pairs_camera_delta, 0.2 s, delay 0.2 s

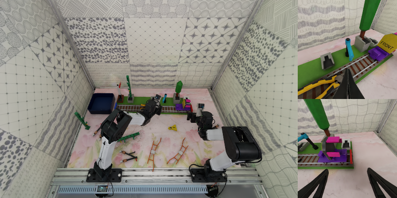R 342 99 938, -2 -45 89, 100 3 4, 92. L 81 42 977, 47 -37 80, 86 38 -33, 0. Camera 878, 0 -64 -76

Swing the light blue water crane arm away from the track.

R: position x=+0 y=+0 z=+0 | L: position x=+49 y=-14 z=+14 rotation rx=+1.1 ry=+3.1 rz=+4.1
